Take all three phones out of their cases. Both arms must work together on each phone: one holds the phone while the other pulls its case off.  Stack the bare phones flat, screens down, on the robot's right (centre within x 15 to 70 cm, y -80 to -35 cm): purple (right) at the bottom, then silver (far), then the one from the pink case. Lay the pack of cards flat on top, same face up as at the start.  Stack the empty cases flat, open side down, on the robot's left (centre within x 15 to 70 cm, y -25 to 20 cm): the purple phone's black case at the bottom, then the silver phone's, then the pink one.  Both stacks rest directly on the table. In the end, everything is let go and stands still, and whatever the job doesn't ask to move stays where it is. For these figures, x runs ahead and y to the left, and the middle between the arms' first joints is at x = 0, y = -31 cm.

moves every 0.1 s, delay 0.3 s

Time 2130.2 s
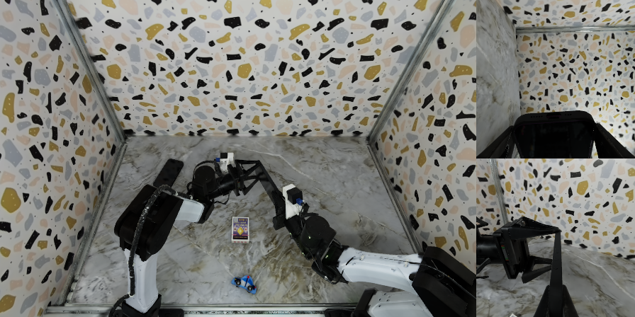C549 R528663360458499591591498542009 L519668385591494542495400497074

R455505466498470500493 L517496495501504500490
R455505466498470500493 L517496495501503500490
R455505466498470500492 L516496495
R455505466498470500492 L516496495
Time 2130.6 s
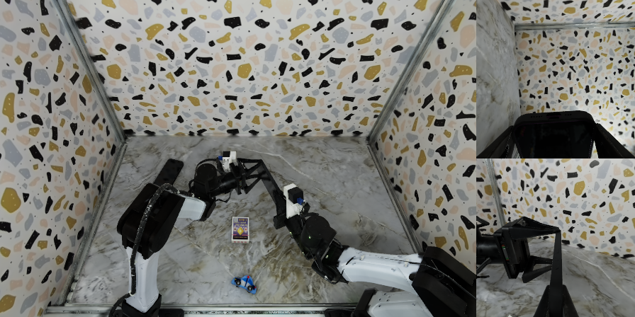C549 R529662360460499592591498540009 L521668385592494540495400497074

R455505466498470500492 L516496495
R455505466498470500492 L516496495
R455505466498470500492 L516496495
R455505466498470500492 L516497495
R455505466498470500492 L516496495
R455505466498470500492 L516497495
R455505466498470500492 L516497495
R455505466498470500492 L516497495
R455505466498470500492 L510497494500501500490
R455505466498470500492 L504497492500498500490
R455505466498470500492 L499498490500497500490
R455505466498470500492 L494499488500495500490
R456505467498471500492 L490499487500494500490
R458505468498472500492 L488499487499493500490
R461504470498473500492 L487499487499493500490
R464504472498475500492 L486500487499493501490
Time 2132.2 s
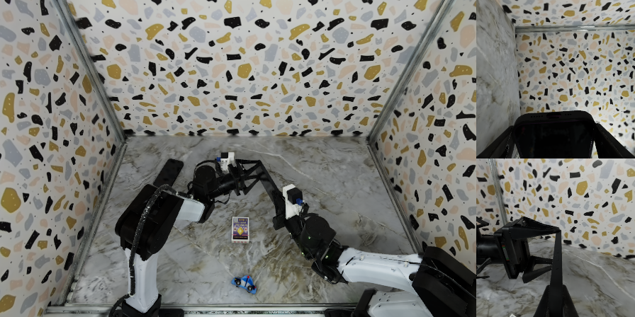C549 R528663360457499591590497542009 L519668384590494543495400497074

R467504474498477500492 L486500488499493501490
R470504475498479500492 L485501488499493501490
R472504477498481500492 L485501488499493500490
R475504479498483500492 L484502487499493500490
